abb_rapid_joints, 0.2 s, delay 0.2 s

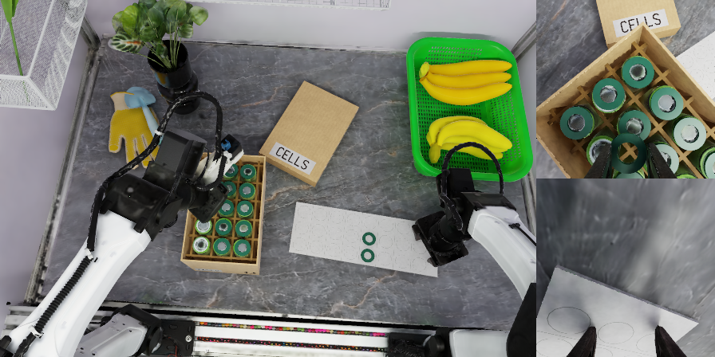R joints 2 90 47 -54 -1 67, 217 -297 18, -9 1 -100, -91 -41 8, 49. L joints -22 73 65 -53 8 17, 278 163 181, 37 -31 -88, -66 -76 -1, 30. Camera 43 53 901, 34 2 -94, 6 -100 0
T_ROB_R: MoveAbsJ [2.0,90.0,47.5,-53.7,-0.6,67.3], vmax, fine, tool0;
T_ROB_R: g_MoveTo 49.4;
T_ROB_L: MoveAbsJ [-22.5,73.2,65.2,-53.0,8.2,16.6], vmax, fine, tool0;
T_ROB_L: g_MoveTo 29.5;

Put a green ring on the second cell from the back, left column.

T_ROB_R: MoveAbsJ [2.2,90.3,47.1,-53.9,-0.5,67.6], vmax, fine, tool0;
T_ROB_R: g_MoveTo 49.8;
T_ROB_L: MoveAbsJ [-15.3,70.3,61.8,-50.4,13.1,24.2], vmax, fine, tool0;
T_ROB_L: g_MoveTo 25.0;
